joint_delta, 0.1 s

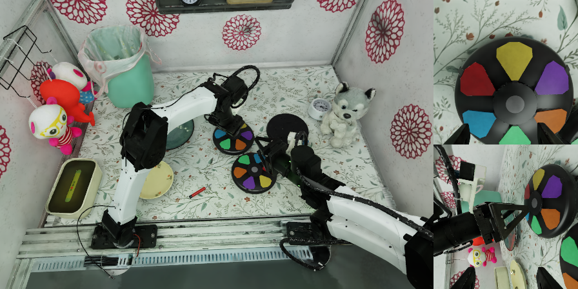R joints 36 44 9 17 -1 86, 238 -128 145, 77 57 -27, -17 -22 -96, 55. L joints -44 127 108 -54 -2 -7, 365 -35 78, 23 -17 -96, -60 -80 0, 63. Camera -198 -1 832, 55 1 -84, -1 -100 -2

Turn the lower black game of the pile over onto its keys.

R500500500500500500501 L482532530488478473501
